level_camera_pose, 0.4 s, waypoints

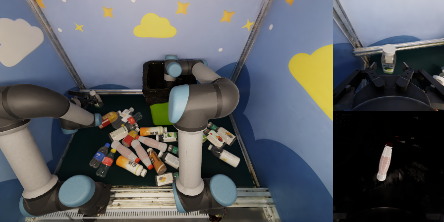R 19 728 686, -4 93 -37, 70 -24 -67, 71. L -546 764 737, 15 58 80, 98 0 -18, 80. Camera 880, 0 77 64, 100 -1 0
R505682421496593463570476433071 L364691434515558580598500482080

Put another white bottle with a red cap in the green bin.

R496648418509599490564487424071
